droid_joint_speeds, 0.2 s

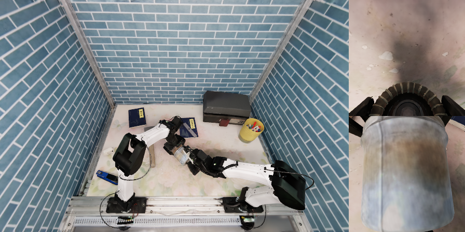R joints 57 81 40 -15 10 13, 206 -38 73, 44 38 -82, 65 -76 0, 24. L joints -35 112 83 -53 17 -76, 292 36 73, -6 -31 -95, 64 -74 20, 77. Camera -119 65 897, 64 -1 -77, -1 -100 1

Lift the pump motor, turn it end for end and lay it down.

[0.39, 0.22, 0.21, -0.27, 0.59, 0.94, 1.00, -0.03, 0.28, 0.41, -0.35, 0.10, 0.67, 0.63]
